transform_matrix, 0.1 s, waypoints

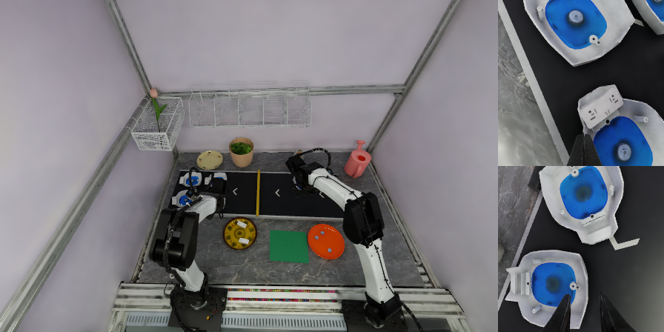R 476 -128 82, 42 -36 -84, -87 -43 -25, 26. L 346 349 55, 34 45 -82, 91 -39 17, 2. Camera -100 89 894, 64 8 -76, 9 -100 -3
right matrix: 0.269 -0.869 0.415 0.476 -0.832 -0.427 -0.355 -0.128 0.486 -0.250 -0.837 0.082; gripper: 0.026
left matrix: 0.245 0.906 0.345 0.346 0.805 -0.388 0.449 0.349 0.541 0.167 -0.824 0.055; gripper: 0.002

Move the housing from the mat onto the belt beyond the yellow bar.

right matrix: 0.284 -0.863 0.418 0.475 -0.835 -0.437 -0.335 -0.125 0.472 -0.254 -0.844 0.082; gripper: 0.025
left matrix: 0.152 0.889 0.432 0.368 0.797 -0.369 0.478 0.357 0.584 0.271 -0.765 0.075; gripper: 0.000
